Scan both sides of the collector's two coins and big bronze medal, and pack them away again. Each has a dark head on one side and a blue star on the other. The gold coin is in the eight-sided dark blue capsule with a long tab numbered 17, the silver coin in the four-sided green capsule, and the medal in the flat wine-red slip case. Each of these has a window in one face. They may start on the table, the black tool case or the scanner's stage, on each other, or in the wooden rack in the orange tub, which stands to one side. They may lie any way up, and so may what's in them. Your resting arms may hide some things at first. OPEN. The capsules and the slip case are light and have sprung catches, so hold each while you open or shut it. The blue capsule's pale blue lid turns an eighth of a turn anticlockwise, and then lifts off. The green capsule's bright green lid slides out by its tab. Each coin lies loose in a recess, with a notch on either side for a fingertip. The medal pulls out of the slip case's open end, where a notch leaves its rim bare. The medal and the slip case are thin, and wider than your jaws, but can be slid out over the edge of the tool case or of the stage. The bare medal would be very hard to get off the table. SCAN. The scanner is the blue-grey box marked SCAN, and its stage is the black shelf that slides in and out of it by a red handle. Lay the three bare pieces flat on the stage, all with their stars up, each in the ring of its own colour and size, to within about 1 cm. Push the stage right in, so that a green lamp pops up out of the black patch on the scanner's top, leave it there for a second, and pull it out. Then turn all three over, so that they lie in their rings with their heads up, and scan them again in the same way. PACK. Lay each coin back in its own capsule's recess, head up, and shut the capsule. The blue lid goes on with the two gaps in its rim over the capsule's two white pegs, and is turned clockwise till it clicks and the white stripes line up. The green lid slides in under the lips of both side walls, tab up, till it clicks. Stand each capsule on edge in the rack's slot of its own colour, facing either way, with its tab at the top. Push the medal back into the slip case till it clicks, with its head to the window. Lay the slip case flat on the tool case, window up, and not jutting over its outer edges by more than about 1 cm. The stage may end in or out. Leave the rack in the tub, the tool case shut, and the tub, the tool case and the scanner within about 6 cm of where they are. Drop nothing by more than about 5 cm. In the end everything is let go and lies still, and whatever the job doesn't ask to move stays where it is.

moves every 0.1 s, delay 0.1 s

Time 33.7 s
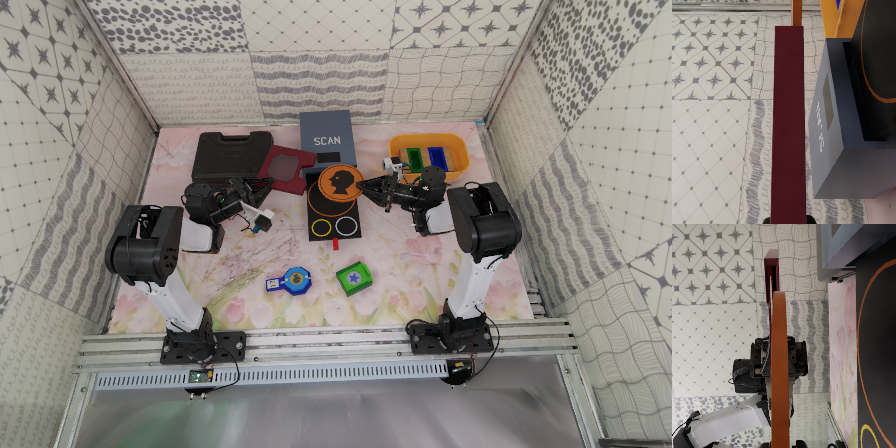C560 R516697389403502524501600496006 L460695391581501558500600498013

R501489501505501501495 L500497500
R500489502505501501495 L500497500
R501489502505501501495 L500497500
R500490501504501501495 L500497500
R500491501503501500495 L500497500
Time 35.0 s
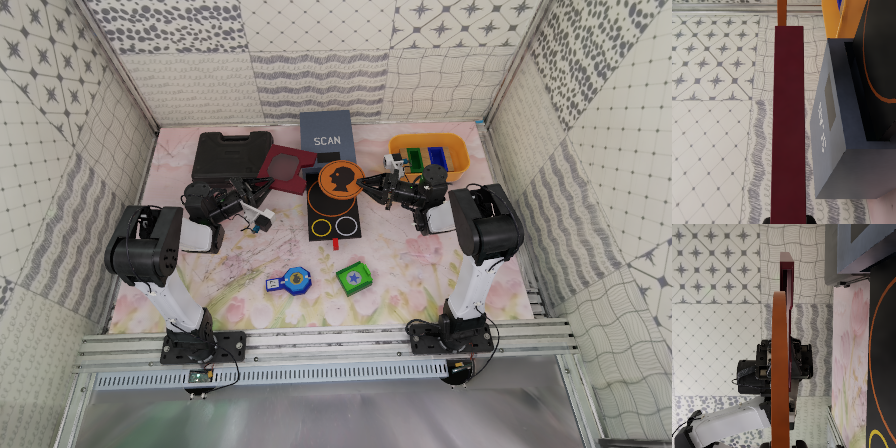C560 R516695389403501525501600500006 L460694391581501558500600499013

hold
hold
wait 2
R500500500514500496495 L486505506500498500490
R500500500527500492495 L473509512499495500490
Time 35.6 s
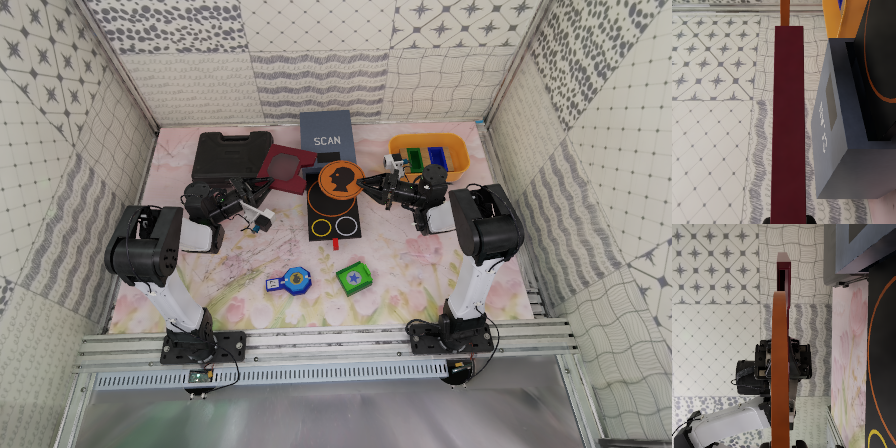C560 R516695389403501525501600502006 L460694391581500558500600500013

R500500500536500490495 L464513516499494501490
R500500500543500488495 L461519519497493501490
R500500500547500486495 L462520520497494501490
R500500500546500487495 L466518518498495501490
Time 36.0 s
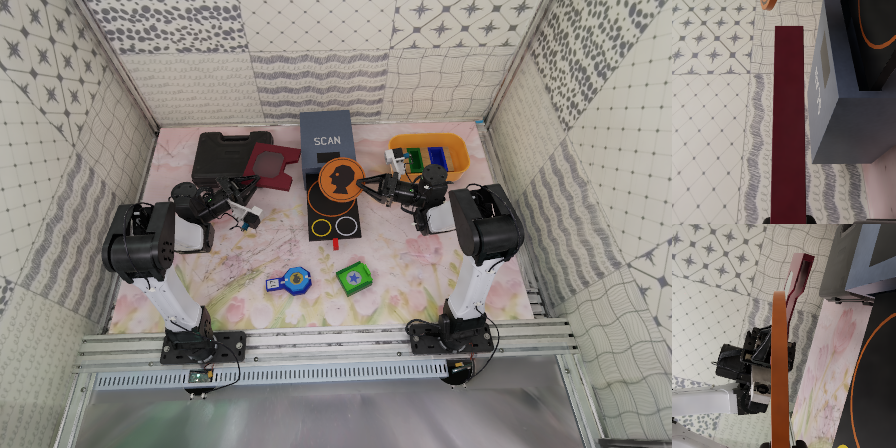C560 R516695390403501526511592537006 L447697395576501565500600499013

R500500500547500486495 L465517518499495501490
R500500500549500486495 L464518518498495502490
R500501500547500486495 L466518517498495501490
R500500500548500486495 L464519518497495501490
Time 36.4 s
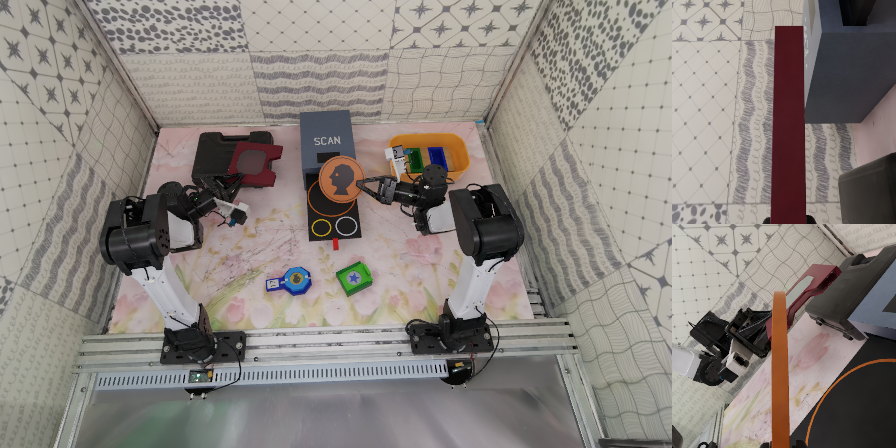C560 R516695390403501526521560577006 L434700401570502571498600499013

R500500500549500486495 L464522518496495501490
R500501500546500487495 L465522517496495501490
R500501499548500486495 L464525517496494501490
R500501499550500485495 L464528516495494500490
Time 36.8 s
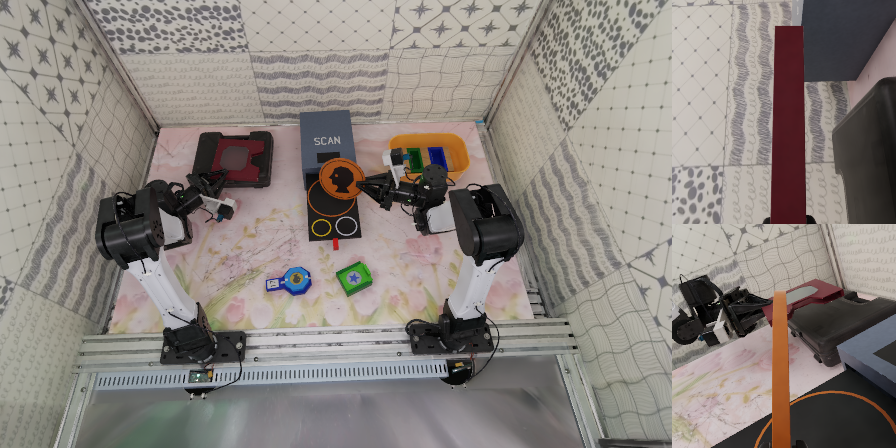C560 R516694390403500526525523594006 L423703405566502575497600500013

R500502499545500486495 L469528515494495500490
R500502499551500485495 L479532510495497499490
R500502499556500483495 L489535506495499499490
R500502499563500481495 L497531502496501499490
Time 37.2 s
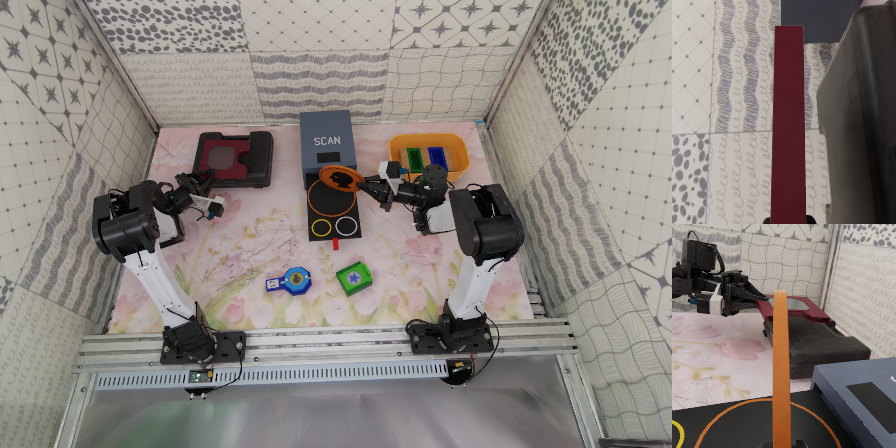C560 R516693391403500526524465590006 L415711409562505578497600496013

R500502499566500480495 L498521501497501499490
R500502499567500480495 L498509501
R500502499568500480495 L497506501
R500502499568500479495 L497508501
